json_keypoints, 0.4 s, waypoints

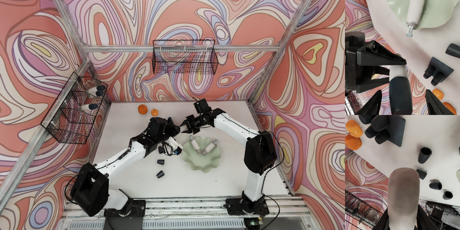R 373 7 167, 12 70 -70, -77 -38 -52, 33. L 338 50 195, 61 -56 -57, -14 62 -77, 62. Camera -119 65 896, 63 0 -78, -1 -100 -1
{"right": {"points": [357.9, -77.0, 251.4, 392.8, 17.2, 180.7, 352.2, -3.0, 153.5]}, "left": {"points": [264.8, 117.4, 262.5, 331.7, 76.1, 163.0, 343.5, 24.9, 226.2]}}

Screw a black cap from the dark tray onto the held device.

{"right": {"points": [356.9, -75.6, 244.4, 374.9, 12.6, 164.4, 359.2, 4.9, 154.8]}, "left": {"points": [261.1, 115.6, 261.1, 325.6, 73.0, 160.7, 337.4, 21.8, 223.1]}}
